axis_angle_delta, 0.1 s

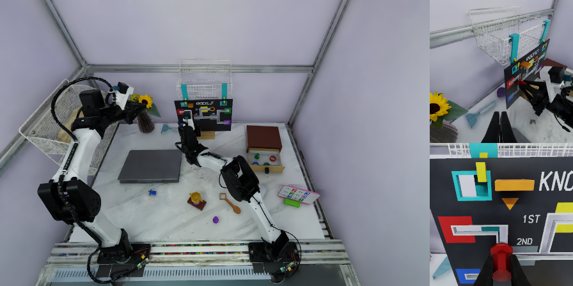R 555 55 223, 100 1 -1, 1 -100 3, 17. L 483 237 370, 69 -68 -26, -70 -71 -1, 0. Camera -130 -54 881, 63 -1 -78, -1 -100 1

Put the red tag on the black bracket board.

right position: 0.0 0.0 0.4; rotation: 0.47 -0.87 -0.16 0.1; gripper: 0.0
left position: 0.0 0.0 0.0; rotation: -0.49 0.84 -0.22 0.1
